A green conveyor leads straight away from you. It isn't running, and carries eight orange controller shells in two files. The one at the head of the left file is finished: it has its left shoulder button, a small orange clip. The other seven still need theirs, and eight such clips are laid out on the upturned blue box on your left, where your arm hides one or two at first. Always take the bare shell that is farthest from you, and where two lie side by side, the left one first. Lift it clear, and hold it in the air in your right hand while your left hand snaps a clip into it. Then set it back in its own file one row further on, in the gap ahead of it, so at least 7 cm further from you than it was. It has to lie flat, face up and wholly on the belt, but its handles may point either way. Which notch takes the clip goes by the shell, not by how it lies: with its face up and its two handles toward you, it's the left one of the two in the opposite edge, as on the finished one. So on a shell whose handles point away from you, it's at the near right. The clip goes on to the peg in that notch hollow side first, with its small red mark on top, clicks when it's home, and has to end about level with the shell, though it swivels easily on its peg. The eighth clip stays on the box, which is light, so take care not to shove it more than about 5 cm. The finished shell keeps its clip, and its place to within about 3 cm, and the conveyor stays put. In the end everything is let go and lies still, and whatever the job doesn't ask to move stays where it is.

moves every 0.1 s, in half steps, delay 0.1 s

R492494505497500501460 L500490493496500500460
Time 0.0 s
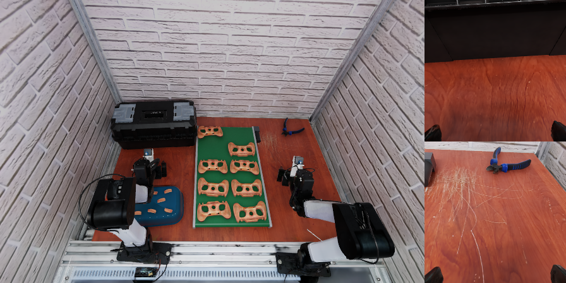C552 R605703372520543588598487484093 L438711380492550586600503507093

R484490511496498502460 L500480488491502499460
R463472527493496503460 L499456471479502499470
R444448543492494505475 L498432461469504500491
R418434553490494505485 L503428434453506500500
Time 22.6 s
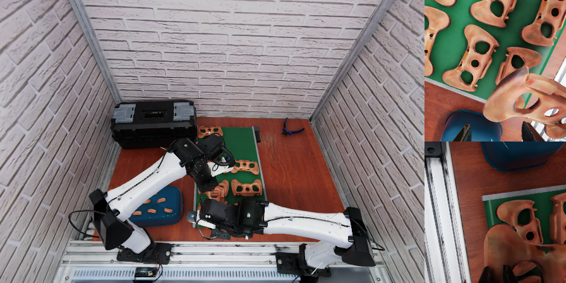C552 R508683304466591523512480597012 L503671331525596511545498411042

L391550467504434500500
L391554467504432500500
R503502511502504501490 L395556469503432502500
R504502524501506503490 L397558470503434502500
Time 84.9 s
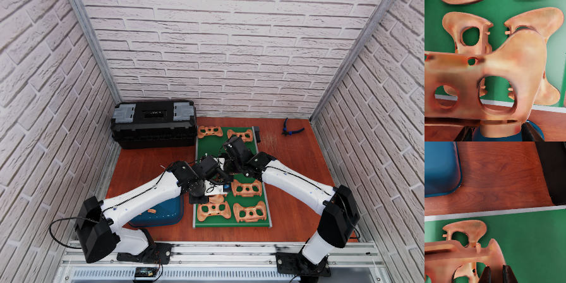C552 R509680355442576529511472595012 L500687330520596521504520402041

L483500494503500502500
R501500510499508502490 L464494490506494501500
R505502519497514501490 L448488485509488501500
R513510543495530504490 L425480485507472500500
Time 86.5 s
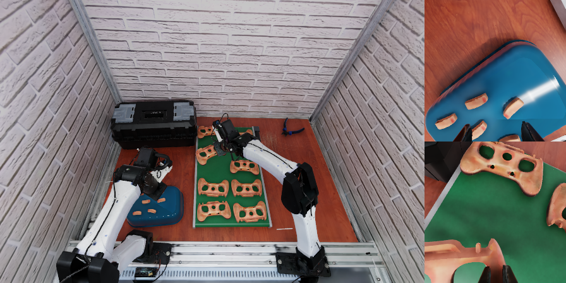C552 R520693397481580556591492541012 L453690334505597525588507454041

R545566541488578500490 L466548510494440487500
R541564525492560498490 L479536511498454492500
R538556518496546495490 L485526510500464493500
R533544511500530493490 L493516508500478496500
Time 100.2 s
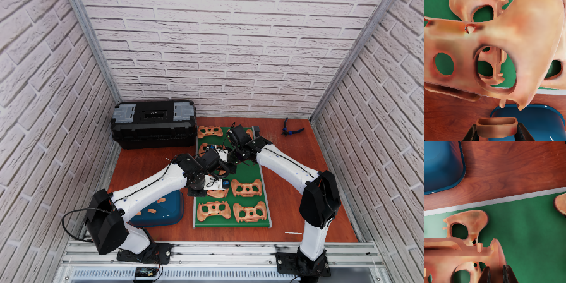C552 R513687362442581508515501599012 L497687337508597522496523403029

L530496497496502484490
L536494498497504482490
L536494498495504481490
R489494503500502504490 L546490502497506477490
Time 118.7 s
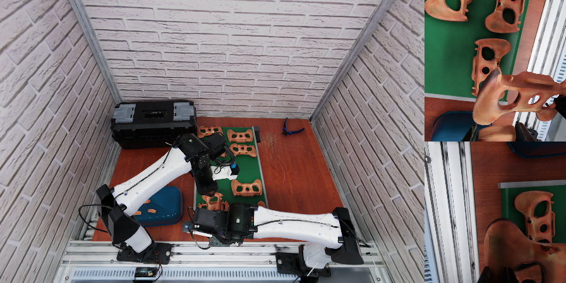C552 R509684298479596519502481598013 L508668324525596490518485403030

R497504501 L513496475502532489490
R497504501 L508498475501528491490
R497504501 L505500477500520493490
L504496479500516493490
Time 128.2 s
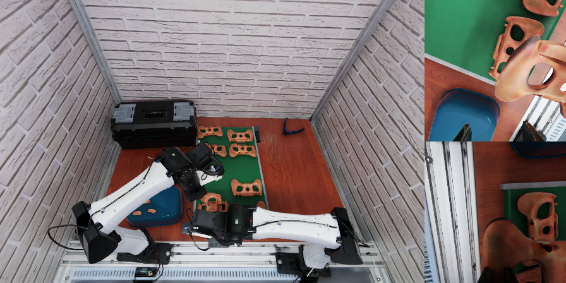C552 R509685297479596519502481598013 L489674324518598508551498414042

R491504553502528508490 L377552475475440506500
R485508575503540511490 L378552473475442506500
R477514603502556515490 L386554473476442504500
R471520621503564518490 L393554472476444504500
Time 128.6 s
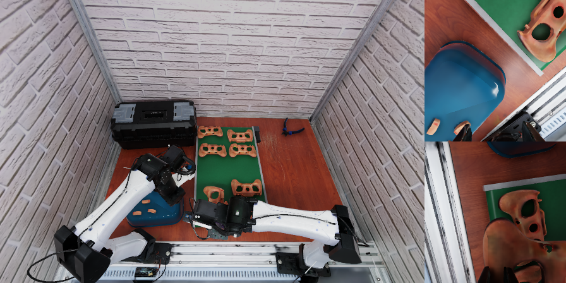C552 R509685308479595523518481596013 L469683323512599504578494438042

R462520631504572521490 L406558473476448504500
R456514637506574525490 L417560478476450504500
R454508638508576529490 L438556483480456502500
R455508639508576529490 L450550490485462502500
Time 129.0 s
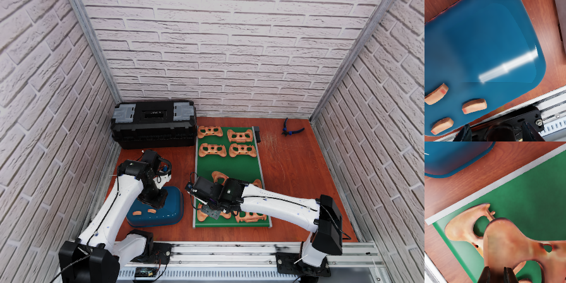C552 R506689326481593531549482585012 L455692320508600497593491464042

R457510640507578527490 L465538495489472503500
R459512641507578527490 L476528497492480502500
R465520635508580526490 L488514497495488501500
R471528625506580525490 L493508496494492499500
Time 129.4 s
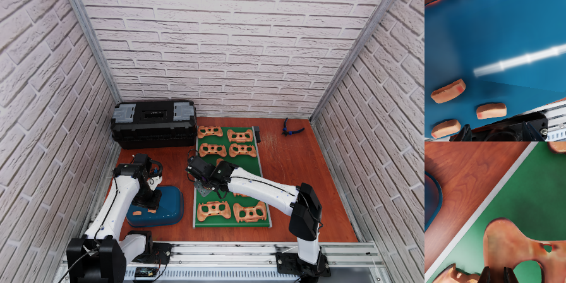C552 R501692351485590541582488556012 L449698320507600495597492478042

R477540608507580523490 L495504492494496499500
R482550595505578522490 L496504491493496500500
R492560570503570518490 L498502487494498499500
R496564553502560515490 L498502487491498499500
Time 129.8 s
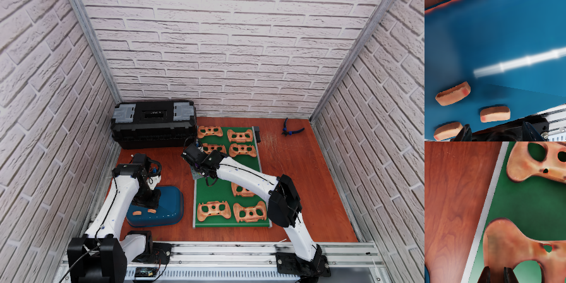C552 R497699367491587548597497522012 L449698320507600495598492480042

R498558534503546511490 L500502488492498498500
R496552526505532508490 L500502488494500499500
R496538518506522506490 L502500489
R495532516507514504490 L502500492
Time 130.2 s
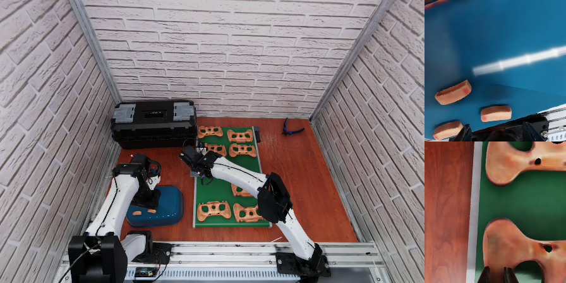C552 R498706370496587549600501507012 L448698320507600493598492481042

R497530512504510500490 L501498494
R500532507504506498490
R500528507502506497490
R503526507502506497490
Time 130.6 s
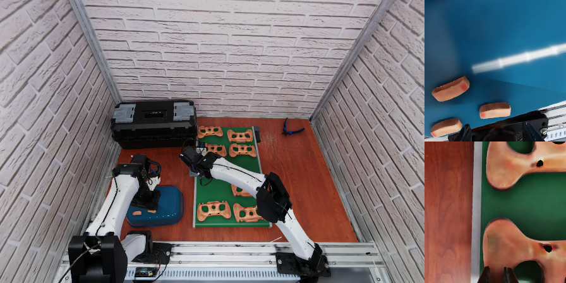C552 R497707371495586550600503504012 L449698319507599492598491481042

R503524507502506497490
R504524505502504497490
R502524504502504497490
R503524502
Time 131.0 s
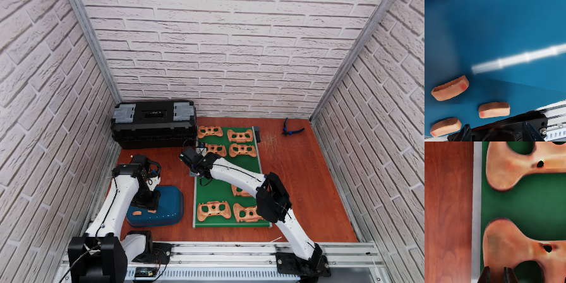C552 R497708371496586551600503503012 L449698319508599492598491481042

R502516501
R502508501
hold
hold
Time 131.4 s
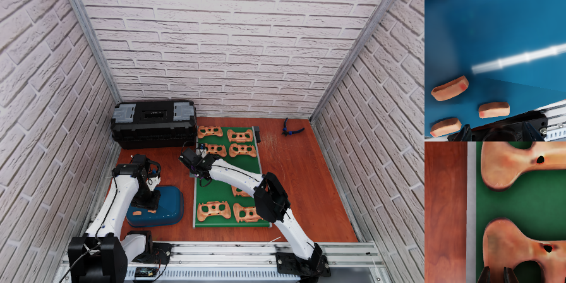C552 R497710372497586551600502501012 L449698319508599492598491480042

hold
R501496498498500499514
R501492498498500499511
R499484497498500499511
R499472497
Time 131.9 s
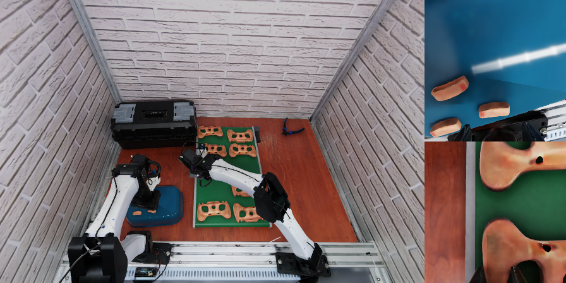C552 R497710372498586551600502501023 L449698319508599492598491480042

R504450493
R510432487
R535420470498498499506
R554402458501498503506
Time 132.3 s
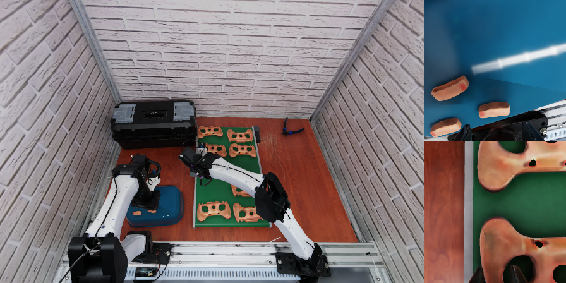C552 R499708371500586550600500501025 L449698319508599492598491480042

R583402436502496504500
R599410426504494505500
R603434422506494506500
R597456425506494509500
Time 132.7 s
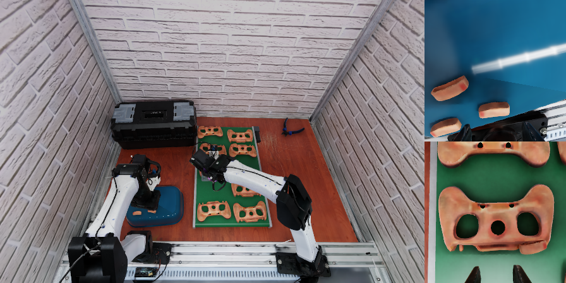C552 R516698359502587549600497501029 L449698319508599492598491480042

R585476433506492509500
R576488441508492507500
R554496458506492509500
R539504467506492509500
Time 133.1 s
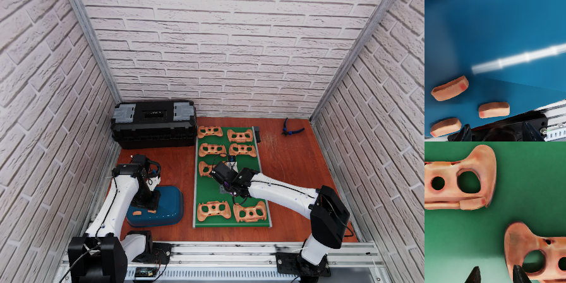C552 R531699348502587549600496502029 L449698319508599492598491480042

R519502481505492508500
R509498489505492508500
R497486498505494508500
R493480500505494508500
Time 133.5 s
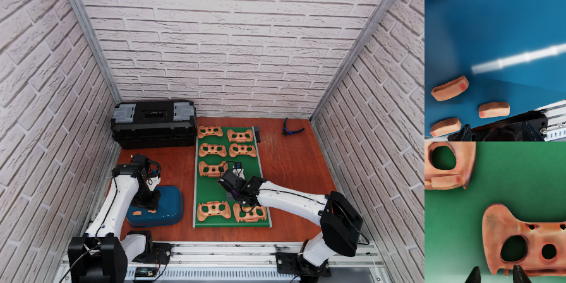C552 R537703344502587549600496504029 L449698319508599492598491480042

R492476502505496508500
R493476500503496507500
R496478500503496507500
R497478498503496507500
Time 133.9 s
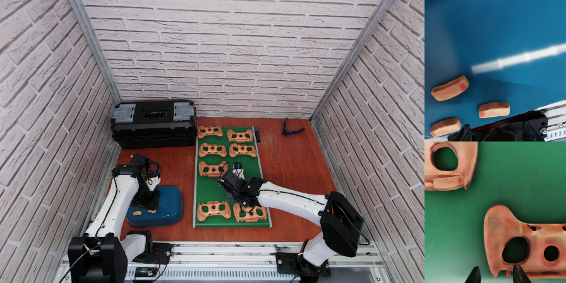C552 R536703344501586550600497504029 L449698319508599492598491480042

R497482498501496505500
R497490498
hold
R498504496
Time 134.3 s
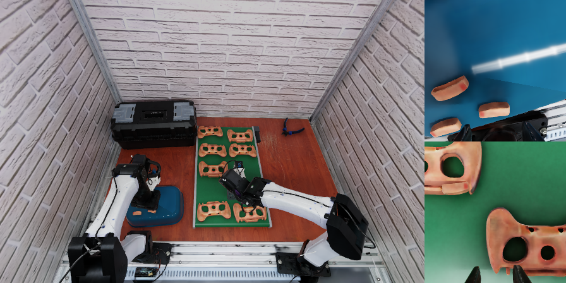C552 R536700344498585552600499506029 L449698319508599492598491480042

R498502496
R499502497
hold
hold
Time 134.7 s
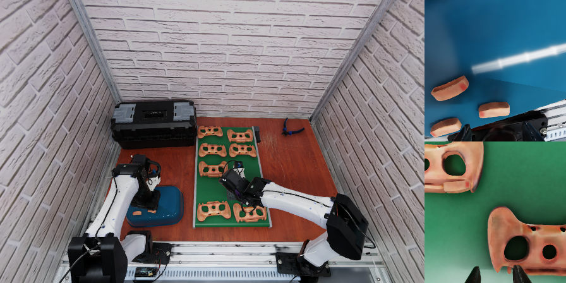C552 R536700344497586551600499506029 L449698319508599492598491480042

hold
R501508503 L500506500
R502514508 L500510500
R501526514 L500518500
R500536519502500501500 L502522501
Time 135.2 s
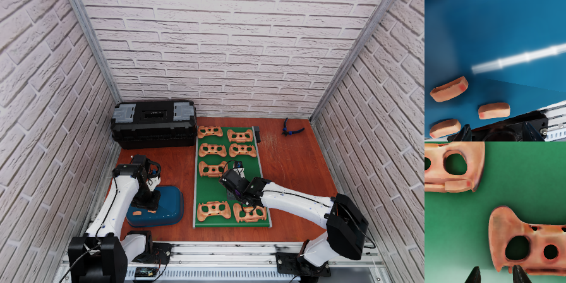C552 R536701344497586551600500507029 L449699319508599492598491480042

R500542519 L501522503
R497534512 L501516503
R493526512 L500514504
R493524512 L500514504
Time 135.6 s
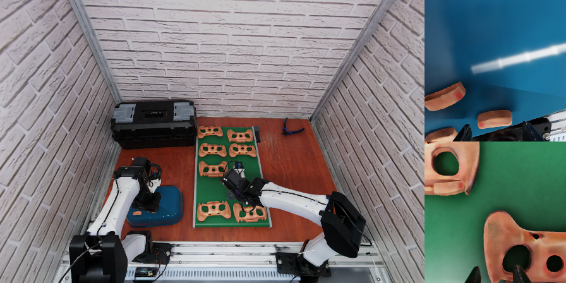C552 R536705346497586551600500507029 L449702318508599492598491480042

R495530511 L501514503
R498534511 L501516503
R499528509 L501512503
R498526508 L501512503
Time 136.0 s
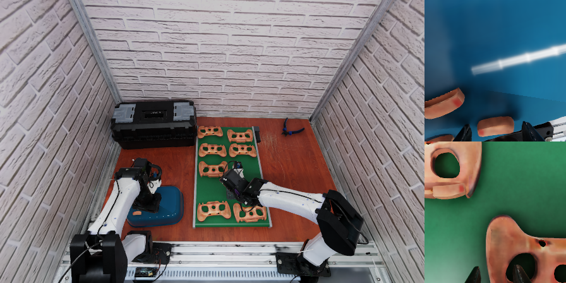C552 R536707347496585552600500507029 L449704318508599492598491480042

R498524508 L501512503
R499524506 L501510503
R501520503 L501508503
R501516503 L501504503
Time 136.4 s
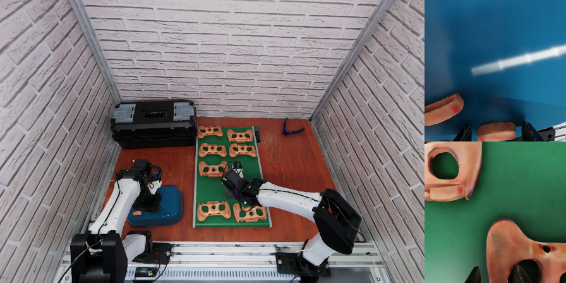C552 R535708348496585552600501507029 L449705318508599493598491480042

R501516503 L500504500
R502516501 L500504500
R502516501 L500504500
R500514500 L501504498
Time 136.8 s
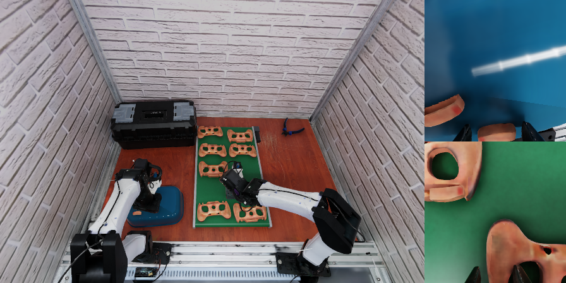C552 R536709348496585552600501507029 L449705319508599493598491480042

R500508500 L501504498
hold
hold
hold
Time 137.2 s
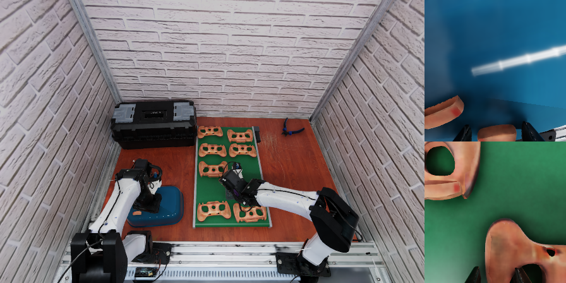C552 R535710348496586552600500507029 L449705319508599493598491480042

hold
R500500500500500500470 L500500500498500499460
R500500500500500500470 L500500500498500499460
R500500500501500498487 L500500500500500500472
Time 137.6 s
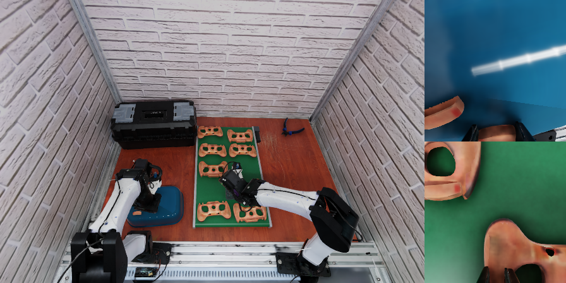C552 R535710348496586552600500507013 L449705319508599492598491480030

R503500499501500498487 L500500500500500500472
R503500499501500498487 L500500500500500500472
R503492499 L500496500
R503484499 L500494500
R501464498 L502486501
R502446497499498497490 L503476499
R495420485499486495490 L509462501501504498490
R485400479502474497490 L514450499501508498490
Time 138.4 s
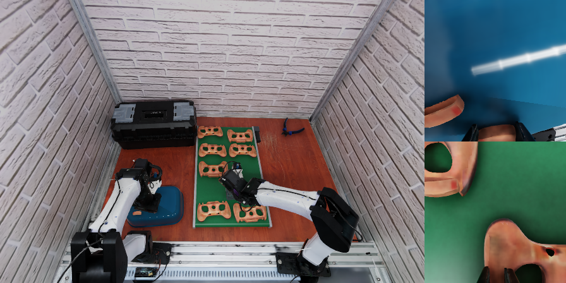C552 R536708348499587550600497508013 L449704319508599492598491480030

R474394458501456494490 L525440497502516497490
R465404439497440489490 L533434492501520494490
R462424421493430484490 L543432491501526491490
R460438412493424481490 L549430488502530489490
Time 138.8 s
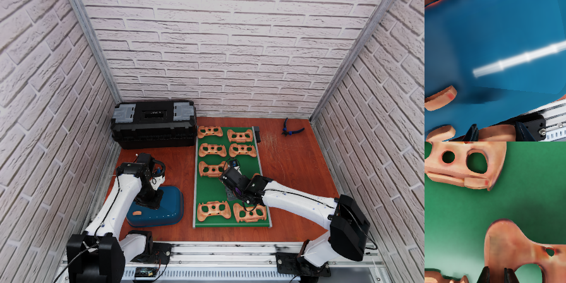C552 R533696342492587549596494527013 L452697320509599494595490472030

R459452405493420481490 L561434488502536489490
R456456403492420483490 L567438487502540489490
R454458402493420484490 L572444490500542488490
R453458401494420487490 L574448494500540488490
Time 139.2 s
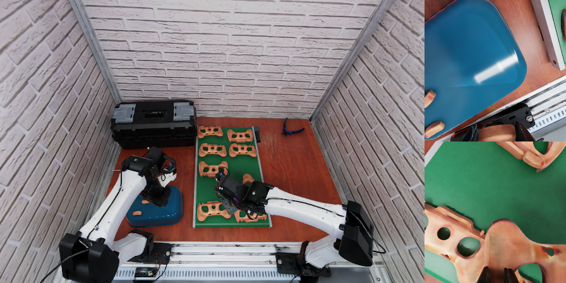C552 R526693328485591539577486562013 L462687321513599494587486453030

R454458399494420487490 L578454496503540488490
R455460400492420486490 L581456498504542486490
R455462400492420486490 L580458499506542487490
R455470400492420483490 L582458503506542487490
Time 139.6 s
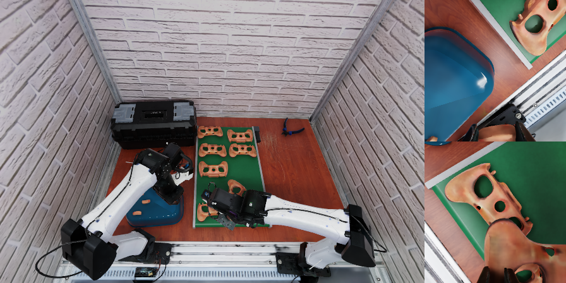C552 R518688312478594527541484590013 L477681321517598492572482432030

R463480407492428483490 L582458503506542487490
R469484416492436483490 L584458504507542485490
R480482436493450489490 L584458504507542485490
R485482451494462491490 L585458503507544485490
